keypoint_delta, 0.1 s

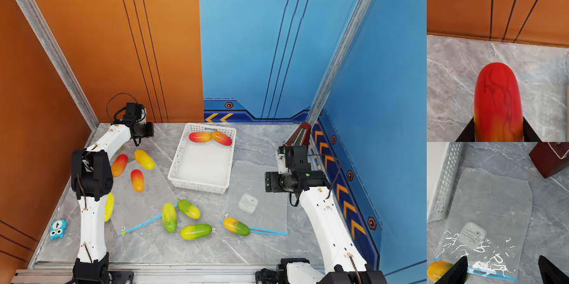R 238 701 417, -1 86 51, 100 -1 4, 81. L -307 788 742, 7 77 63, 99 -12 4, 44. Camera 890, 1 76 65, 100 -1 0

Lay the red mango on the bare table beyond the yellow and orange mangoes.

R500500500496500500504500500 L486545520498497502520494509
